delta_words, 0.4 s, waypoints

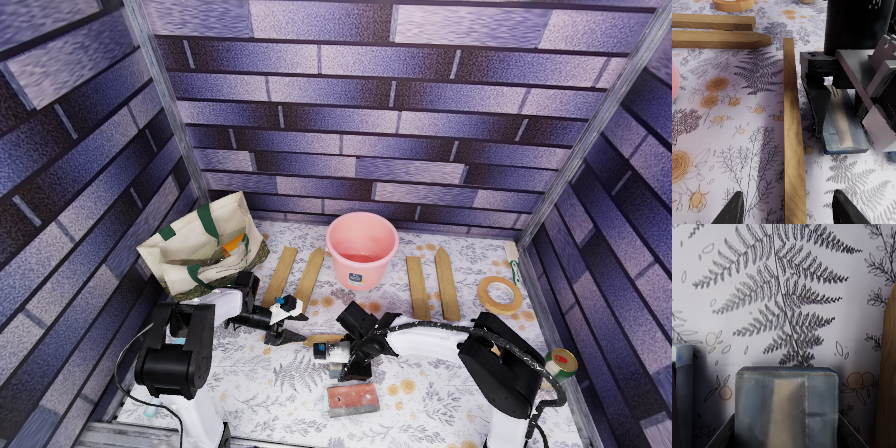R 24 870 326, -41 91 -2, -2 1 100, 51. L -85 799 400, 90 43 -3, -2 -1 -100, 54. Camera 885, 0 71 70, 100 -1 0

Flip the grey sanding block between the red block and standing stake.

R right 2 up 7 near 2 tipright 1 open 13 L right 2 away 1 tipaway 0 close 1
